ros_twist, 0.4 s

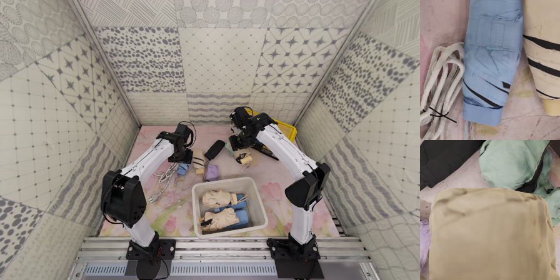R 402 -85 207, 32 6 -94, 27 -96 3, 53. L 368 199 130, 26 1 -97, -10 -99 -4, 65. Camera -44 59 800, 63 0 -77, 0 -100 1

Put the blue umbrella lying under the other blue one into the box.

right_twist: {linear: {x: 0.001, y: 0.000, z: 0.000}, angular: {x: 0.00, y: 0.00, z: 0.00}}
right_gripper: {position: 0.012}
left_twist: {linear: {x: -0.002, y: -0.001, z: -0.002}, angular: {x: 0.00, y: 0.00, z: -0.01}}
left_gripper: {position: 0.064}
